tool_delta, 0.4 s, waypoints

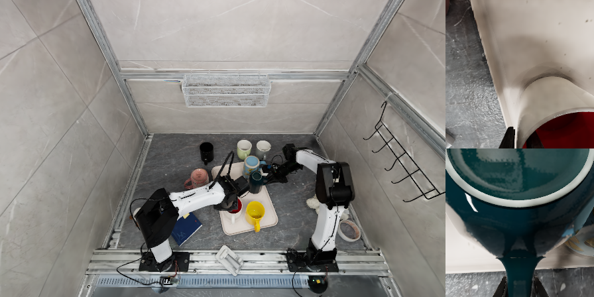R 242 839 478, -61 79 -9, -16 -1 99, 22. L 13 815 332, -3 98 19, 100 3 -1, 13. Camera 891, 0 77 64, 100 0 0

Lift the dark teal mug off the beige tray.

R507497495499500501478 L501501490500500500521
